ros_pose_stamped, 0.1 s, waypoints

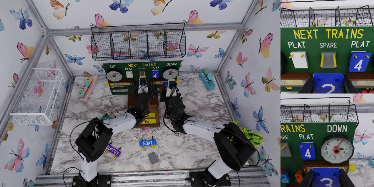R 434 -116 262, 100 0 0, 0 -100 -1, 43. L 464 20 255, 100 0 -1, 0 -100 0, 44. Camera -89 36 945, 57 0 -82, -3 -100 -2
right_pose: {position: {x: 0.4339, y: -0.1165, z: 0.2616}, orientation: {x: -0.705, y: 0.005, z: -0.709, w: 0.004}}
right_gripper: {position: 0.0432}
left_pose: {position: {x: 0.4639, y: 0.0204, z: 0.2550}, orientation: {x: -0.711, y: 0.003, z: -0.703, w: 0.001}}
left_gripper: {position: 0.0435}

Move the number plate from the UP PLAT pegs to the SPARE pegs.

right_pose: {position: {x: 0.4343, y: -0.1169, z: 0.2612}, orientation: {x: -0.706, y: 0.008, z: -0.708, w: 0.000}}
right_gripper: {position: 0.0318}
left_pose: {position: {x: 0.4725, y: 0.0209, z: 0.2552}, orientation: {x: -0.717, y: 0.002, z: -0.698, w: 0.007}}
left_gripper: {position: 0.0322}
